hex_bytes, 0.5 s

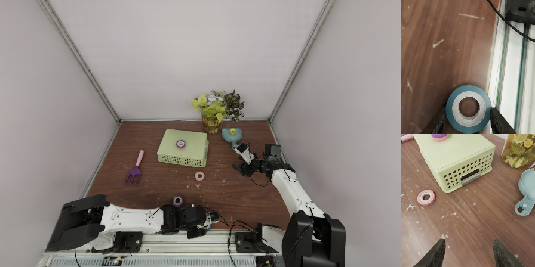R 178 661 371, -59 63 51, 67 2 74, 57. L 3 775 119, 52 85 9, 17 0 -98, 53. Camera 796, -1 76 65, 100 1 0

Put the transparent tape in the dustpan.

8074EA8648787D77A06CB78C5C65F58857DA72AE1A
